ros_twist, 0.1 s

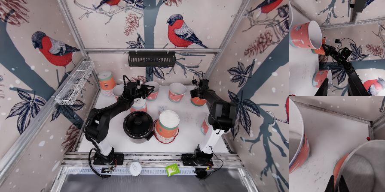R 518 -389 125, 67 -8 -74, 12 -97 21, 6. L 411 1 285, 47 -88 -8, -5 -12 99, 27. Camera -152 55 849, 66 1 -75, 1 -100 0

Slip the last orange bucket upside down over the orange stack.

right_twist: {linear: {x: -0.004, y: 0.004, z: 0.081}, angular: {x: 0.00, y: -0.04, z: 0.00}}
right_gripper: {position: 0.003}
left_twist: {linear: {x: 0.000, y: 0.000, z: 0.000}, angular: {x: 0.00, y: 0.00, z: 0.00}}
left_gripper: {position: 0.046}
